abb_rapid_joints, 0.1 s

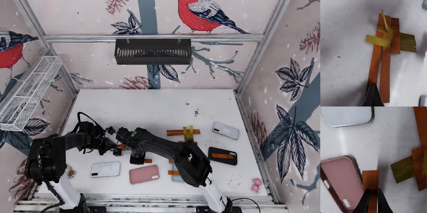R joints 58 124 102 -62 0 -30, 239 68 55, 4 9 -100, 100 -5 4, 16. L joints 6 105 49 -21 46 55, 330 210 16, 22 -69 -68, -86 -47 20, 0. Camera -103 -53 912, 62 1 -78, 0 -100 -1
T_ROB_R: MoveAbsJ [57.6,124.2,102.2,-62.0,0.4,-30.3], vmax, fine, tool0;
T_ROB_R: g_MoveTo 15.6;
T_ROB_L: MoveAbsJ [5.6,104.6,49.4,-20.5,46.2,55.3], vmax, fine, tool0;
T_ROB_L: g_MoveTo 0.0;

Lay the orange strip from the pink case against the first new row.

T_ROB_R: MoveAbsJ [54.5,130.5,113.8,-68.7,-1.0,-42.4], vmax, fine, tool0;
T_ROB_R: g_MoveTo 10.6;
T_ROB_L: MoveAbsJ [5.7,105.2,48.8,-20.9,44.7,55.3], vmax, fine, tool0;
